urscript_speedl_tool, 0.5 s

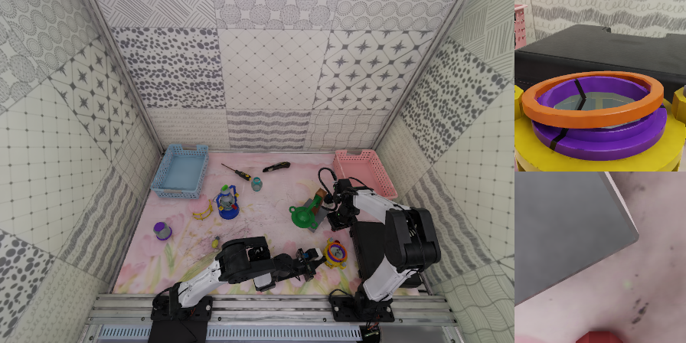R 340 858 399, 0 100 -2, 95 0 30, 21. L 254 828 261, 96 2 27, 27 -1 -96, 4. Camera 886, 1 77 63, 100 -1 0

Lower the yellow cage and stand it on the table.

speedl(in_tool([0.000, 0.000, 0.000, 0.00, 0.00, 0.00]), a=5) # right
rq_move(255) # right
speedl(in_tool([0.000, 0.000, 0.001, -0.01, 0.00, 0.00]), a=5) # left
rq_move(255) # left
